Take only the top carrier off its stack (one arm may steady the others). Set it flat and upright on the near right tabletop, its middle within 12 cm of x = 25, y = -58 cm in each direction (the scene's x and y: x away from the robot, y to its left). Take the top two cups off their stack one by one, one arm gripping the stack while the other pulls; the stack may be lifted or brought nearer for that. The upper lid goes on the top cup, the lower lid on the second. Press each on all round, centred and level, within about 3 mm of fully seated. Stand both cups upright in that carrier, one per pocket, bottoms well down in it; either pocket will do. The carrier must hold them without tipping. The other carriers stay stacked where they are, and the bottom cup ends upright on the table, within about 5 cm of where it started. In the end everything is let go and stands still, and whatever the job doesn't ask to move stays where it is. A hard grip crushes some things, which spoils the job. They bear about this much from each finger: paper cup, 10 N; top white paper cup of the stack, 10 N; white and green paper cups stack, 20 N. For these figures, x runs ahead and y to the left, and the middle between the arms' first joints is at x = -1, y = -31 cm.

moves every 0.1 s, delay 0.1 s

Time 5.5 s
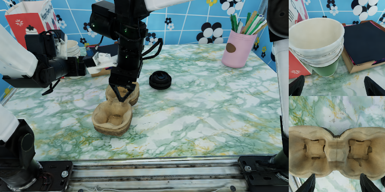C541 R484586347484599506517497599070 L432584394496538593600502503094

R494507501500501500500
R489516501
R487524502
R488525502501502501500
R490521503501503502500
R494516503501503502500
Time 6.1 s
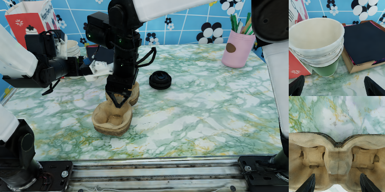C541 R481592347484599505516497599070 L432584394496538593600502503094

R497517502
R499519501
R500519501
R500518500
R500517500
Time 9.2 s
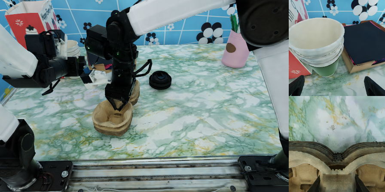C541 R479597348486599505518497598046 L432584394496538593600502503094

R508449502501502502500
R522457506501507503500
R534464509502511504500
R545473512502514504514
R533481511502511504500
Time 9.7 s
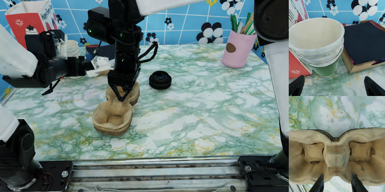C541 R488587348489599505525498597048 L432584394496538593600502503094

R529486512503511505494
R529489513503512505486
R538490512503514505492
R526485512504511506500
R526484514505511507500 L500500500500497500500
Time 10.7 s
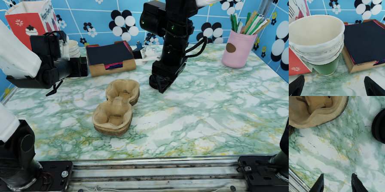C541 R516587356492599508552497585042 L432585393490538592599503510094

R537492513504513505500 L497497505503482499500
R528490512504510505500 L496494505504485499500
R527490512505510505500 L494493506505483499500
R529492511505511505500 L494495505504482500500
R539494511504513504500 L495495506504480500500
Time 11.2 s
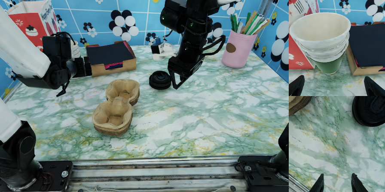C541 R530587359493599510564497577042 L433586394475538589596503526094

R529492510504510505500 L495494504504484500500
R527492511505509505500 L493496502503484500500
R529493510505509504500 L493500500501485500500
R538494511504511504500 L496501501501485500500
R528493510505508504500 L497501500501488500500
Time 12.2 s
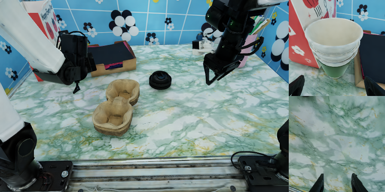C541 R560589366498599511586496552042 L431585395455534583588501547094

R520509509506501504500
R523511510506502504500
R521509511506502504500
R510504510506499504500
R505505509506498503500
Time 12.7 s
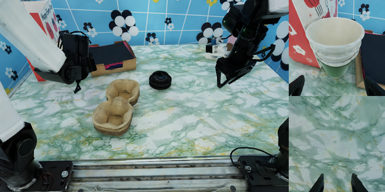C541 R569594367498599512588496547042 L431585395454534582587502549094

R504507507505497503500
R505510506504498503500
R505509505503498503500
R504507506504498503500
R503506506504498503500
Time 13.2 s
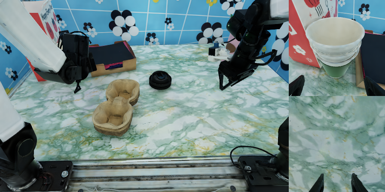C541 R571597368497599513588496548042 L431585395454534582587502549094

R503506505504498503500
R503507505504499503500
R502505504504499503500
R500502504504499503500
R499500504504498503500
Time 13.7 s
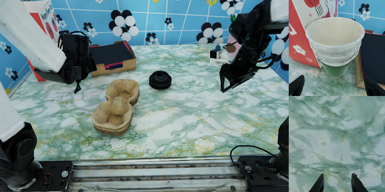C541 R573600369497599513588496548042 L431585395454534582587502549094

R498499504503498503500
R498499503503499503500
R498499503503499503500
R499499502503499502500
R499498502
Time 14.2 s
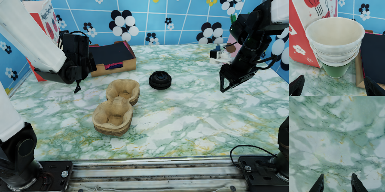C541 R573601369495599514587497549042 L431585395454534582587502549094

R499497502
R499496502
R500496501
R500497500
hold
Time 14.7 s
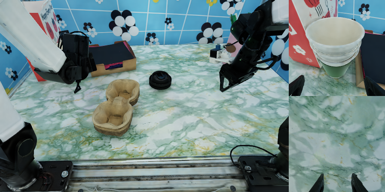C541 R572600370494598517587497549042 L431585395454534582587502549094

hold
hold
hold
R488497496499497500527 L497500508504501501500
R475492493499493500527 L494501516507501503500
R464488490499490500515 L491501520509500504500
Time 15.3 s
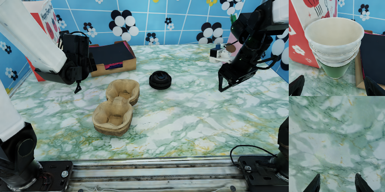C541 R570599369494598516585497552069 L432587397454533583588502548094

R459484490500489500500 L490495522511500505500
R459481492500490500500 L490488522513500504500
R459479495501491499500 L491485519514501504500
R459478496501491499500 L492487516513501504500
R460480495501492499500 L492488513512501504500
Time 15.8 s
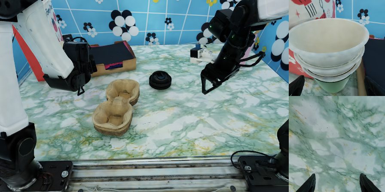C541 R552594364490598514574498568069 L429589403453522585588502548094

R474486497500496499500 L494489510509500503500
R474488496500495498500 L494488508509500503500
R471489495499494498500 L494489507509500503500
R461487494499491498500 L493493507509500504500
R470490497499494498500 L493495505506500503500
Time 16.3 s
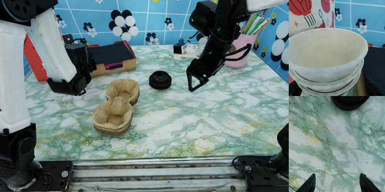C541 R538588361487598514564498577069 L428588407452512587588501548094

R471492496499494498500 L493493505507500503500
R469493495499494497500 L493491506508500503500
R460492493500491497500 L493493507508500504500
R470494496500494498500 L494496505506500504500
R471496496500494498500 L495494502504500503500
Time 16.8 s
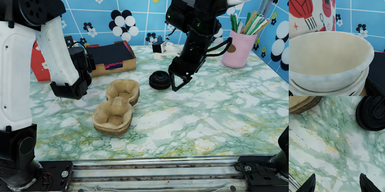C541 R523585357485598512553498585069 L426587409451504587587500549094

R469497495500493498500 L496496500502500502500
R458496495500491498500 L496497499
R467497496500493498500 L496499499
R468498496500493498500 L496499499
R467500495500493498500 L497500499
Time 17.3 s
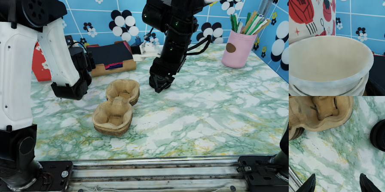C541 R512584354485598510543497590069 L426586409451502587587500549094

R458500493500490498500 L498501499
R467502494500492498500
R468503494500492498500 L499501499
R470504494500492498500
R465504494500491498500
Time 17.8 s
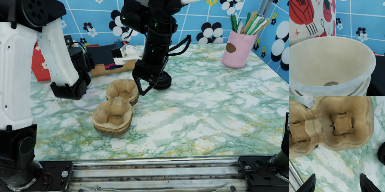C541 R498584351484598508533497594069 L425586409452502587588501548094

R467505493500491498500
R479505496500494498500
R483505497500495498500
R485504497500495498500
R482504497500495499500
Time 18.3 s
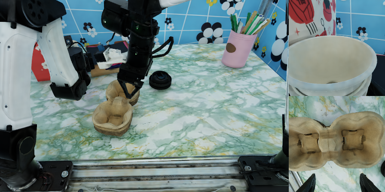C541 R489585349484598507525497597069 L425586409452502587588501548094

R483505496500495499500
R486505496500496498500
R487505497500496498500
R486505497500496498500
R487505497500496499500
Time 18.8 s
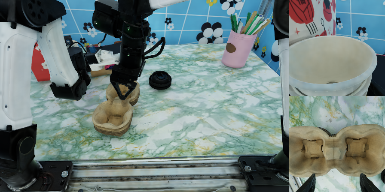C541 R485585348483598507521497598069 L425586409452502587587501548094

R489505498500497499500
R492504498
R493504499
R494504499
R494504499
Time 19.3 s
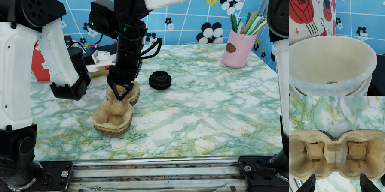C541 R484585348483598507520496598069 L425586409452502587587501548094

R494504499
R495504499
R498503499
hold
hold
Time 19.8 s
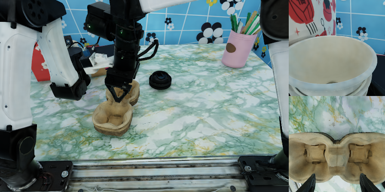C541 R482586347484599506518497598069 L425586409452502587587501548094

hold
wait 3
R499510501
R497519501
R495527501
R496532500
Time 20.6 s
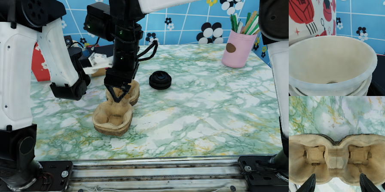C541 R481588348483598507518497598069 L425586409452502587587501548094

R497530500
R497522500
R497517500
R497515500
R499517499
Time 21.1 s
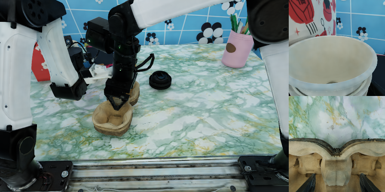C541 R480595348483598507518496598069 L425586409452502587587501548094

R500518499
R501518499
R500517499
R501515499
R502513498
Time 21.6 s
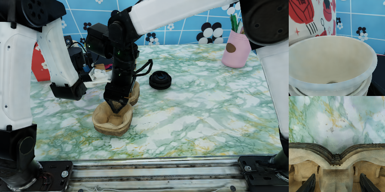C541 R479599348483598507518496598069 L425586409452502587587501548094

R503510498
R503509498
R503508498
R503508498
R503507498
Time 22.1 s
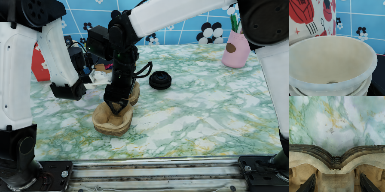C541 R479601348483598507518496598069 L425586409452502587587501548094

R501504499
hold
hold
hold
hold
